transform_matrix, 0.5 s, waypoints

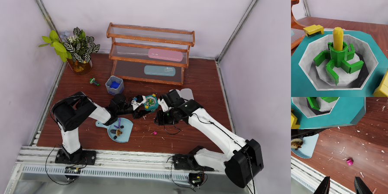R 176 -116 124, 12 41 -90, 23 -90 -38, 34. L 275 -52 82, 30 -92 -26, -95 -31 -1, 58. Camera -135 -40 883, 51 0 -86, 4 -100 2
right matrix: 0.965 0.235 0.119 0.176 0.167 -0.895 0.413 -0.116 0.203 -0.379 -0.903 0.124; gripper: 0.034
left matrix: 0.072 -0.951 0.302 0.275 -0.254 -0.310 -0.916 -0.052 0.964 -0.011 -0.264 0.082; gripper: 0.058

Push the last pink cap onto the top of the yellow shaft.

right matrix: 0.506 0.800 0.322 0.151 0.644 -0.599 0.476 -0.112 0.574 -0.033 -0.819 0.072; gripper: 0.035
left matrix: 0.091 -0.946 0.312 0.276 -0.261 -0.325 -0.909 -0.049 0.961 0.001 -0.277 0.078; gripper: 0.018
